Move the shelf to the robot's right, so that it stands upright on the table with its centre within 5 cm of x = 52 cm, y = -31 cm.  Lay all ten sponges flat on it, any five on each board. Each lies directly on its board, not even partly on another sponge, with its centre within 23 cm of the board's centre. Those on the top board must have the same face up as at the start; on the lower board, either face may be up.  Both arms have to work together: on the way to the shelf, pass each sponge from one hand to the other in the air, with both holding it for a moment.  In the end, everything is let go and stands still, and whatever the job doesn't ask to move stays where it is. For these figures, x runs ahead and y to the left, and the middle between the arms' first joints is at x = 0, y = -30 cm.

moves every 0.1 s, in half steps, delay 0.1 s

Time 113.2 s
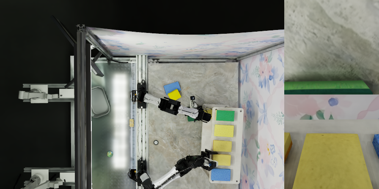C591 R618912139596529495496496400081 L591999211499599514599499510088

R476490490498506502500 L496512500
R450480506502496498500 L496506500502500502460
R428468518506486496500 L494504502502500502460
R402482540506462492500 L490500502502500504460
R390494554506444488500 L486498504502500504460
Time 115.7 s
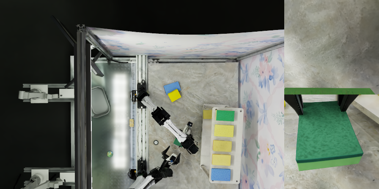C591 R553971140552540576584492447091 L570972168507599512591498458056

R496502504 L490500504504506502490
L492500504
L494500502
L496500502
L498500504
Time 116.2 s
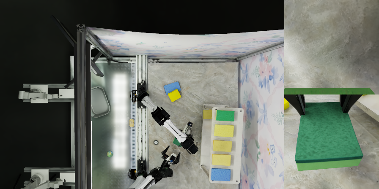C591 R553971140550540577585493448091 L569972168506599513590500456056

L498500504
hold
hold
L502496500
L502496500
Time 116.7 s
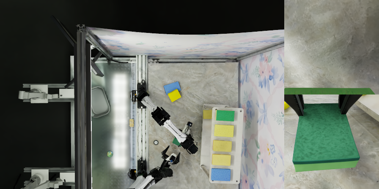C591 R553971140550540577585493448091 L569972169506599514590501456056

L502496500
L502496500
R504500510500498502500 L502496500
R508500520498496504500 L502496500
R520498540496492506500 L502496500
R530484562498486504500 L502496500
R540474570498486502500 L502496500
R538476568500488500500
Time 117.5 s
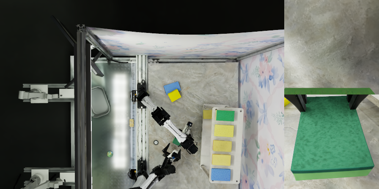C591 R555974147542546578589497454091 L569972169506599514590501456056

R528478554500490498500
R520482540502494498500
R514482524502496498489
R512480514502498496489
R510480512502498496494
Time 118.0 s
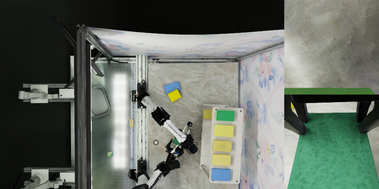C591 R558974153538547579591498458084 L569972169506599514590501456056

R508482510
R506482510
R506484508
R504488508502500498460
R500496504500500500460
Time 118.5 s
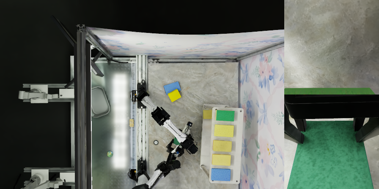C591 R559972154539546580591497458072 L569972169506599514590500456056

R498500502500500500460
R500500500500500500460
R500500500500500500460
R500500500500500500460
hold
